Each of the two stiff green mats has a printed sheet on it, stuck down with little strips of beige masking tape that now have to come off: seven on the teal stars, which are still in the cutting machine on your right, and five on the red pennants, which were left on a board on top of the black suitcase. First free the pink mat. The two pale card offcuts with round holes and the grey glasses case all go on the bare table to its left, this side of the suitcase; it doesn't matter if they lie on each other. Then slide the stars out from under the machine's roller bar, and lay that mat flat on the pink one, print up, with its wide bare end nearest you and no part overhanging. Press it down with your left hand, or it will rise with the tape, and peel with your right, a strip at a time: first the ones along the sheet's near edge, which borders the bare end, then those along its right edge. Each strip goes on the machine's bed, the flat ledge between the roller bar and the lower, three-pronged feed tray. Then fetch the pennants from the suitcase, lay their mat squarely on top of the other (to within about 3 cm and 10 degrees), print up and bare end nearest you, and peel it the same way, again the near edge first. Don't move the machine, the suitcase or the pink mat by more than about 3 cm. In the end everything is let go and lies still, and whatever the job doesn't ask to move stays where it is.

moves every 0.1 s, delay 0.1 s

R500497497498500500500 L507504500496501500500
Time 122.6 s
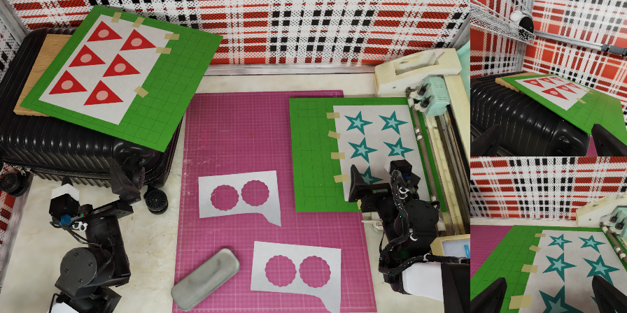C562 R570693346490518598600502509091 L426655329470484594594477526090

R500493495495500500500 L513508501491502499500
R500485488490501500500 L526515502482503498500
R500481484485501499500 L535520502475503498500
R503483479479502499500 L541528502469503498500
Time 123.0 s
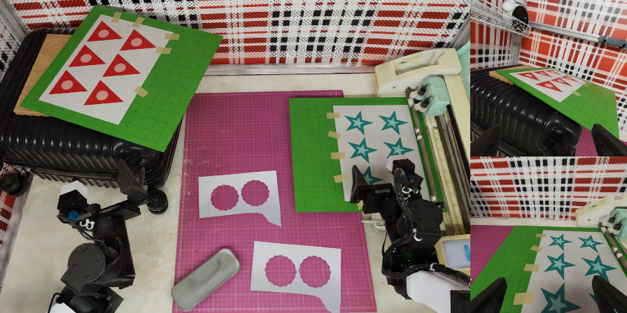C562 R570688343490520597600502509091 L432656329474492596594478524090

R505494474471503499500 L540540501464502500500
R510508463462503499488 L540550499459501502500
R514517454457504498488 L542555496456502502500
R519520443452504498482 L543556493454503502500
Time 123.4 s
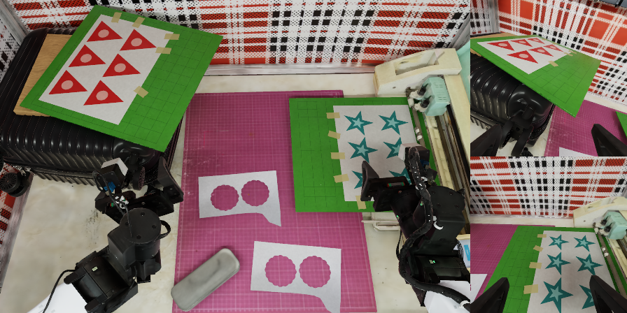C562 R572676337493539592600502507080 L452664333483528594596482523090

R521520434449504498488 L544556490453504500500
R522517427446503499481 L543559490452504499493
R520515421445502500487 L543560489452505499493
R517515422447501501484 L542562492452506499484
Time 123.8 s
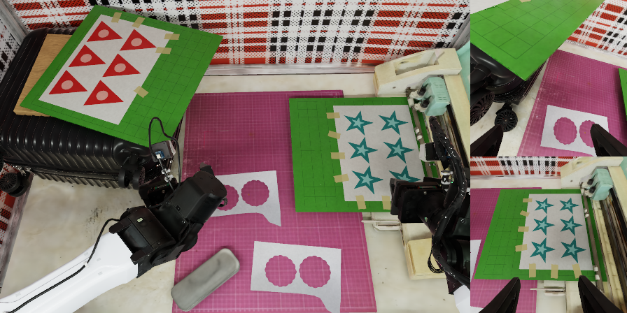C562 R580674325500569572600501499059 L467676335488561578597489523086

R512513422450501501490 L540563494452507498488
R507510433460500501491 L537566499452507498477
R504506445468499501500 L536568501452507498483
R501504460479499501500 L533564501454507498476
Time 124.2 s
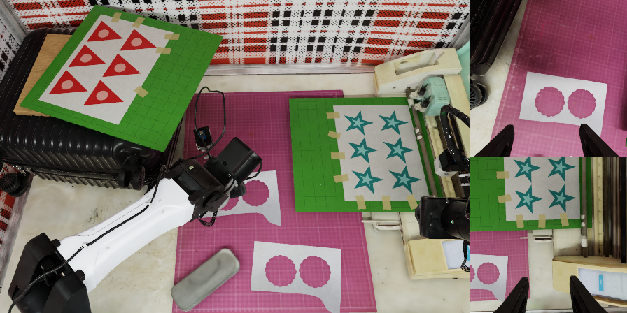C562 R586675308502593536600499496043 L485697340495592540598496521056

R499502474486499501500 L530559498457508498485
R498500482492499500500 L519543491465508499487
R499498488495499500500 L510530486472507500494
R500497491497499500500 L500515482481505502500
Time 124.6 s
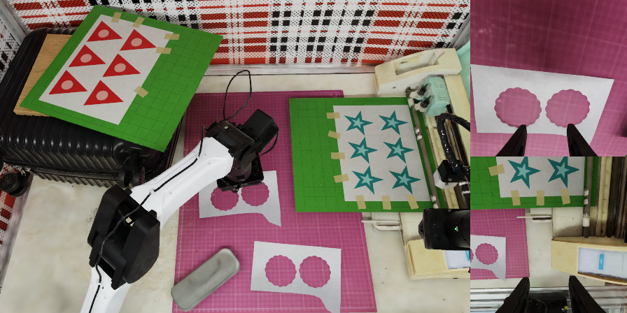C562 R585677303501596527600500497043 L495713345501599512599497517038

R500497493 L495506483487503502500
R500497494 L492503485491502503500
R500498496 L492503489493501503500
R500499498 L492503491495501504500
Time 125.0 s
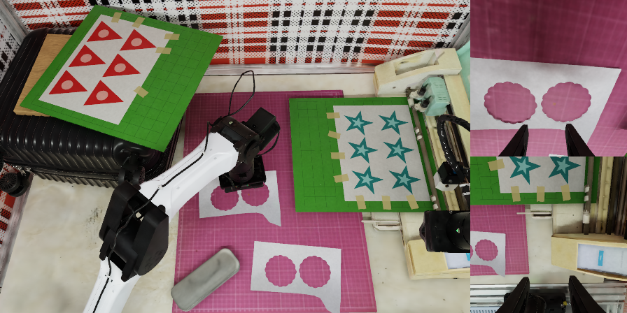C562 R585676302501597525600500498043 L496714343503600502599497514036

L492503493495501504500
L493503494496501503500
L495503496497500502500
L496504497
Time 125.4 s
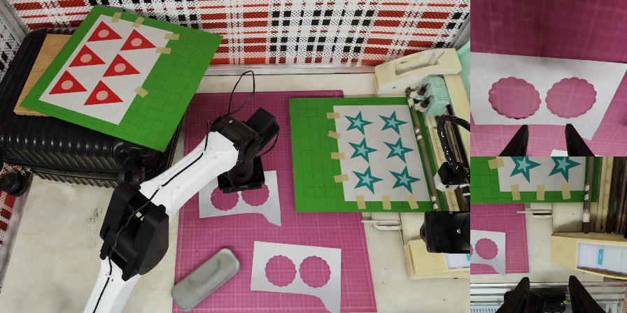C562 R585676301501597525600500498043 L495714341501600499599499513036

L498504498
L500503499
L500502499
hold
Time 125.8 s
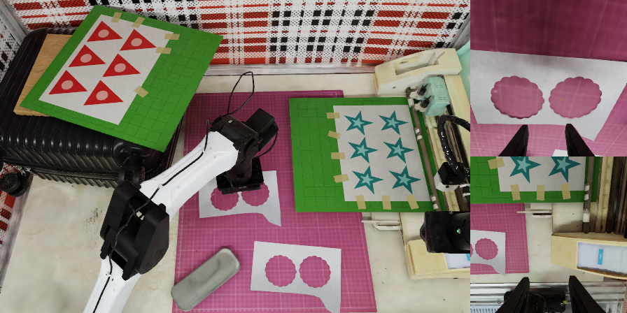C562 R585676301501597525600500498043 L494715341500600498599500513036

hold
hold
L500512502500500500495
L499523504500500501495
L499529505
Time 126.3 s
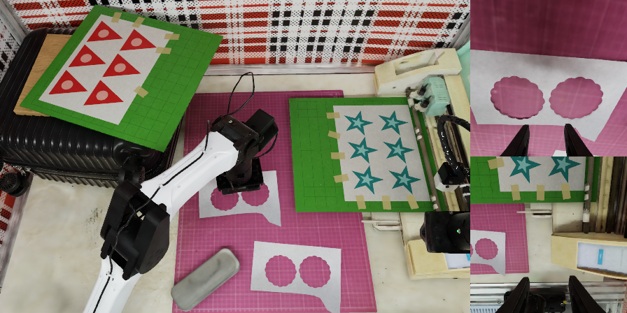C562 R585676301501597525600500498043 L494716341500600498599501513033

L499529506
L499523506
L501517506
L501514506503500498500
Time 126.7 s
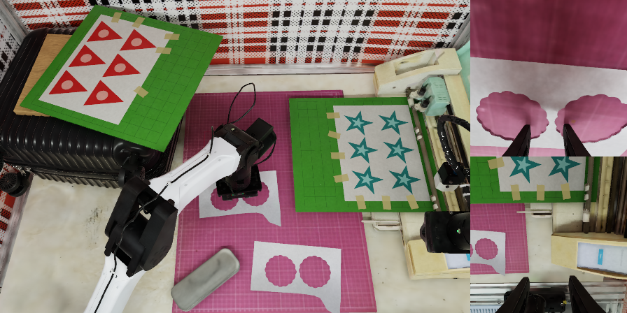C562 R585676301501597525600500498043 L492725340498600495599503514032

L502514505503500498500
L501514504
L501514504
L501514504
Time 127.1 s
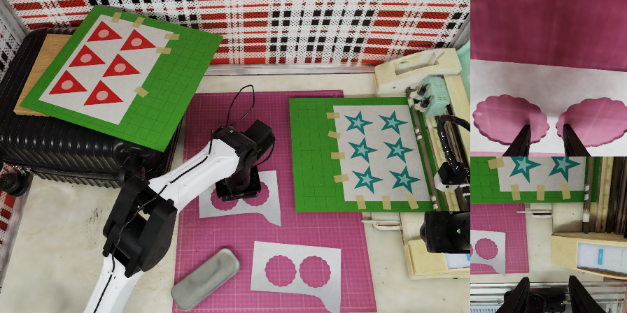C562 R585676301501597525600500498043 L493725340499600496599502514032

L500515504
L500515504501500500491
L500515504501500500491
L499515503501500501488
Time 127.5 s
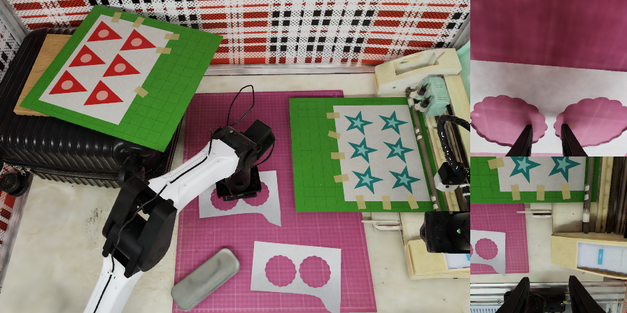C562 R585676301501597525600500498043 L493725340500600496599501514026

L498516503501500501492
L498516503501500501489
L498516502501500501493
L498517502500500501488
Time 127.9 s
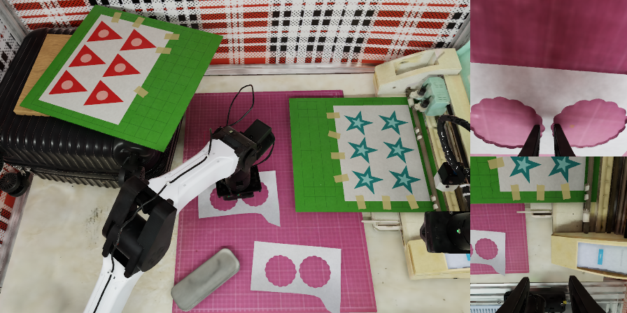C562 R585676301501597525600500498043 L493725341500600497599500514011

L498517501500501501491
L498517501500501501493
L498517501500501501493
L498517501500500501494
L498517501
L498517501
L498517501
L498517501
L498517501
L499504501
L499492501
L496466496501501501494
L493440491
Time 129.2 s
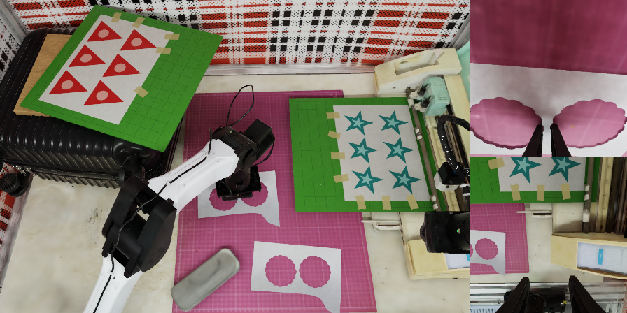C562 R585676301501597525600500498043 L493725341500600496599501514008

L476442469502503500494
L461447450504505498494
L448463434504507498494
L452477438506507496494
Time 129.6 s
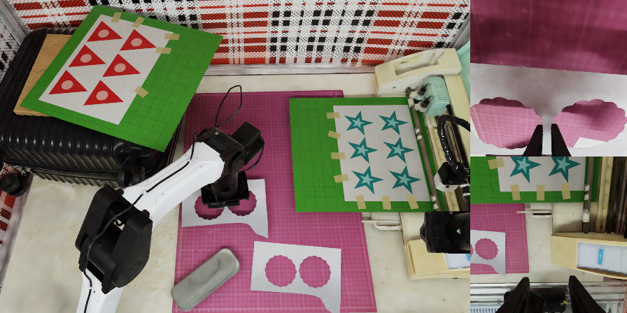C562 R585676301501597525600500498043 L479712324496600492599505511008

L457488445507508495494
L458493446507508495494
L451494453507508495494
L444494460507507495493
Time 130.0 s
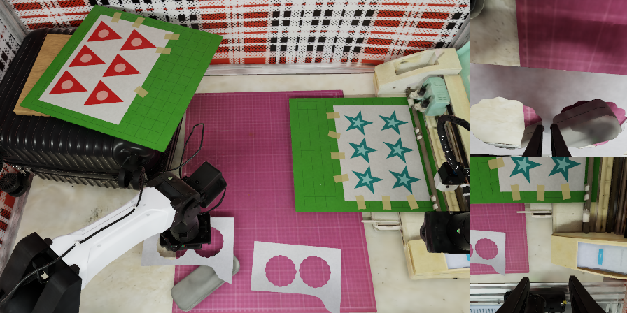C562 R585676301501597525600500498043 L462710302496600492600504504008

L434497476506506496493
L425501488505505497493
L421503499504506498493
L419505503504508499493
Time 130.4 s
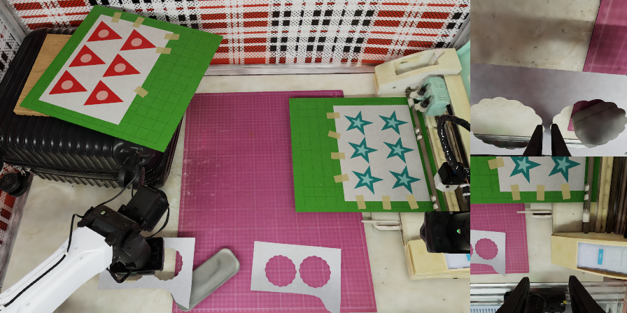C562 R585676301501597525600500498043 L437711295500600496600500508008

L418505506503511499493
L418506507503513500493
L430511509504515500493
L441517510504516501493
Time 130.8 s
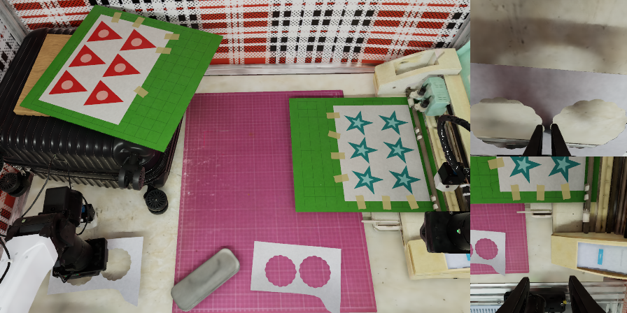C562 R585676301501597525600500498043 L412713295502600495599499513008

L464523512505515501493
L481526512506513502493
L493522510506510503493
L495516510506506503493
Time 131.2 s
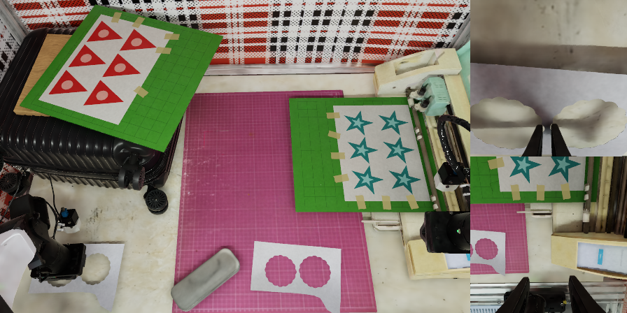C562 R585676301501597525600500498043 L401721294503600494600497504008

L494507512506504503523
L495502511506502503523
L496500508504502503518
L497499506504501502500
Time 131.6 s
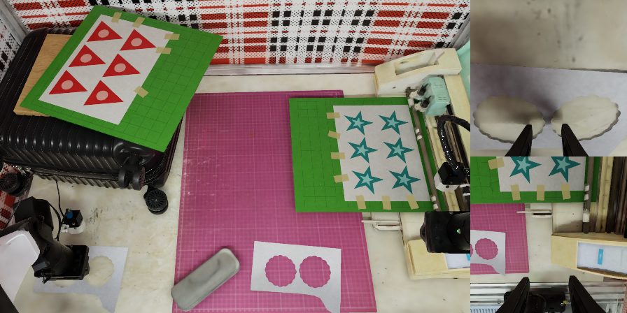C562 R585676301501597525600500498043 L401724296502600496600498500029

L497499505503501502500
L497499505503501502500
L498487504503501502500
L498475503
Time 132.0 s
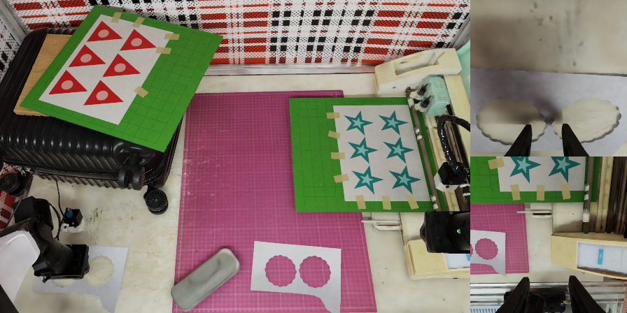C562 R585676301501597525600500498043 L400724296502600497600498500029

L521465500
L543461499
L569471493
L580481488496495499500
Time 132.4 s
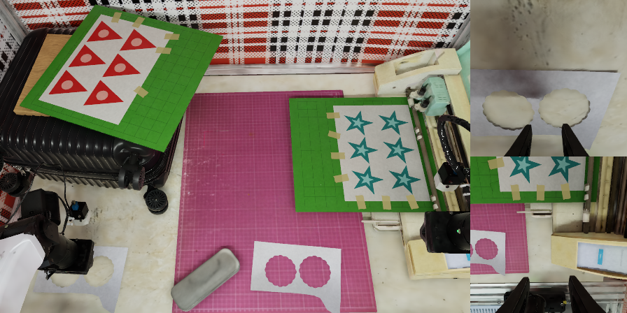C562 R585676301501597525600500498043 L408715299499600502600501493029

L582489486496491499500
L581490488497487500500
L580490493499485500500
L582491496499484500500
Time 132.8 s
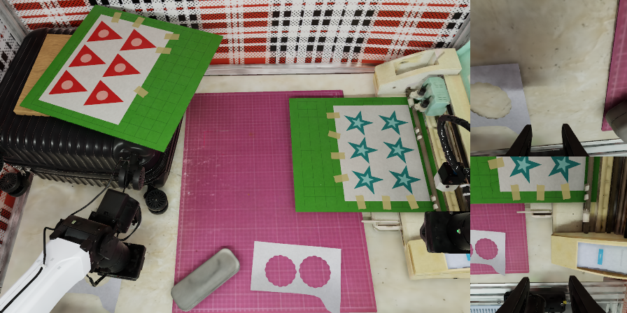C562 R585676301501597525600500498043 L437712295500600499599500484029

L582493498500484500500
L584495500501485499500
L585498503502486499500
L587500504502488498500
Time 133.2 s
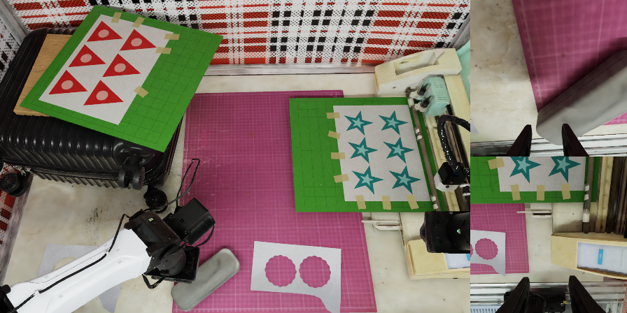C562 R585676301501597525600500498043 L468711293498600497599501488029

L587502504501489498500
L587502504501491499500
L586503503501492499505
L583504500500494500505
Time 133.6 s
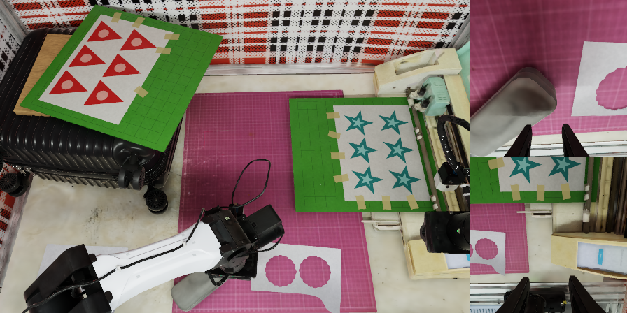C562 R585676301501597525600500498043 L494713294501600499600499492030

L573504498499494502500
L564504497498495503500
L544504496498495504500
L526503495498496505500
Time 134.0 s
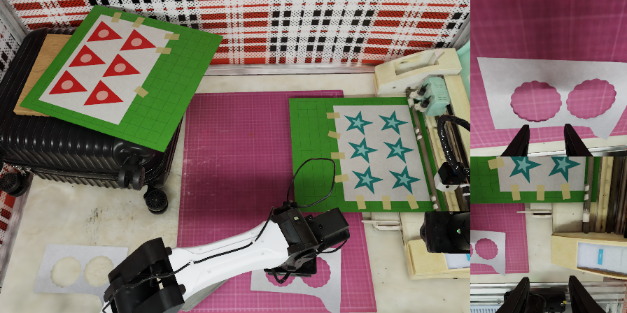C562 R585676301501597525600500498043 L523714296504600500600496493034

L506502494498496506500
L497502495498497506500
L493502495498498505500
L494502496498498505500
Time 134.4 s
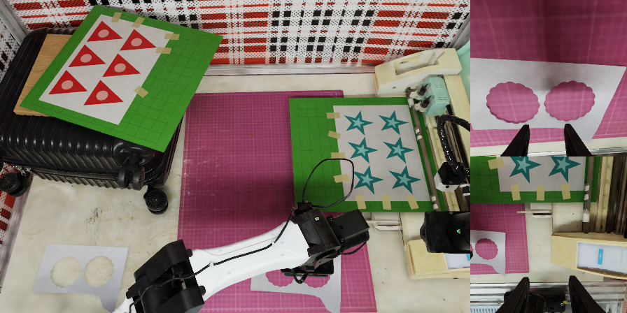C562 R585676301501597525600500498043 L528715295503600499600497495034

L496502497499498504500
L497502498499498503500
L497503498
L498502498
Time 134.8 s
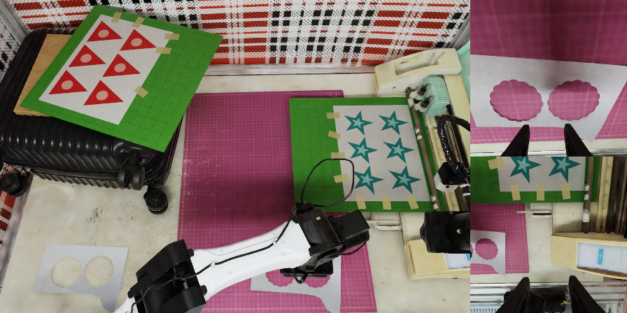C562 R585676301501597525600500498043 L527715295500600498600500496034

hold
hold
hold
hold
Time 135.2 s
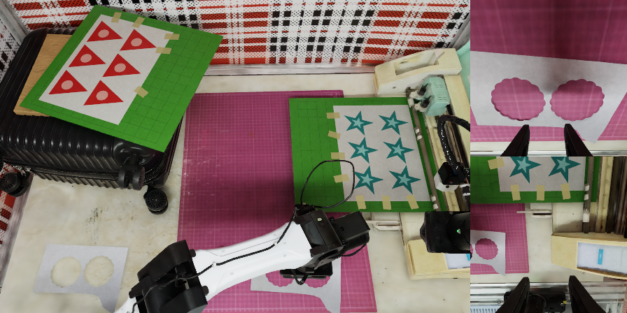C562 R585676301501597525600500498043 L526715294499600498600501497034

hold
L500511502
L500522503
L500528503
L499531503500501501500
L500526504
L500521504
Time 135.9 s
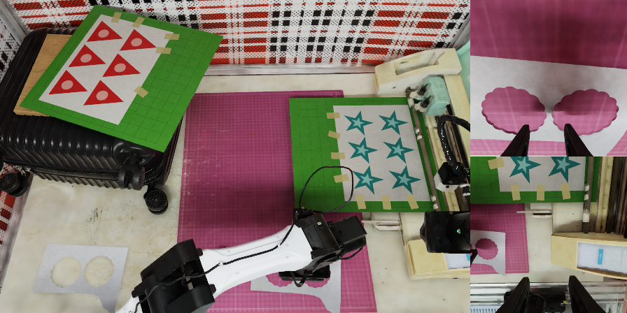C562 R585676301501597525600500498043 L526722294497600497600503497034

L499518503
L499518503
L499515503
L498515503
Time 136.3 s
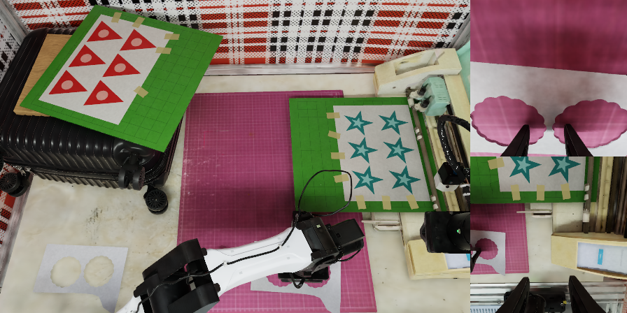C562 R585676301501597525600500498043 L526725294498600497600502497034

L498515503
L498515503
L497516502500501500489
L497516502500501500489
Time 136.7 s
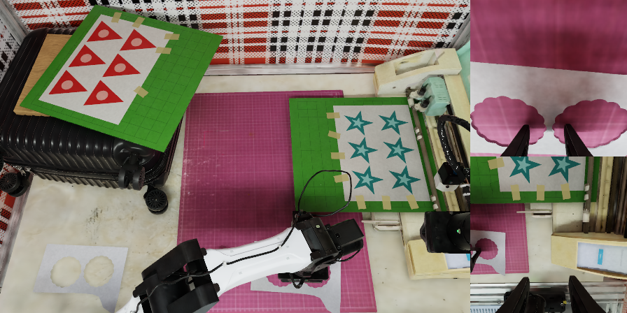C562 R585676301501597525600500498043 L526725294498600497600502497032

L496516502500501501486
L495516502500501501491
L494517502500501502488
L495517501500501502493
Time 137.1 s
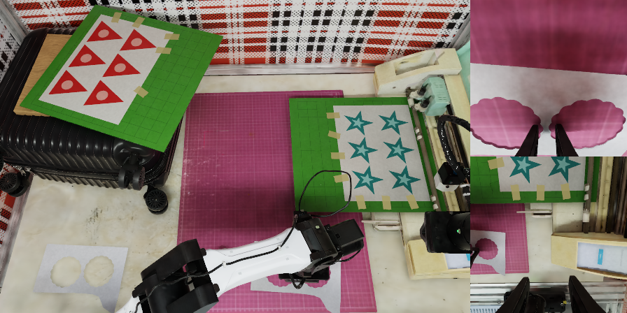C562 R585676301501597525600500498043 L526725294500600498600500496012

L495517501500501502488
L495517500499501502492
L495517500499501502493
L495517500499501502493
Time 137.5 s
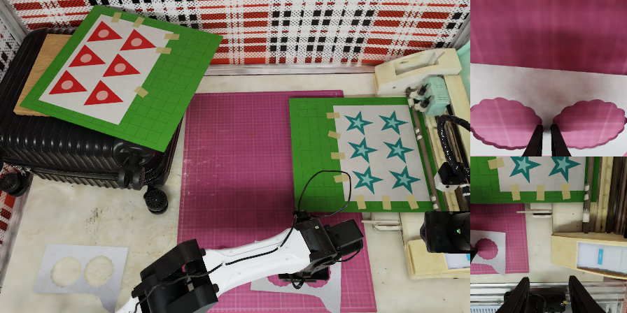C562 R585676301501597525600500498043 L526725294500600498600500496008

L495517500499501502493
L495517500
L495517501
L495517500
L495517500
L495517500
L496504500
L497492500
L492465500500500501493
L487440500
L458441501
L433447501
L411461502
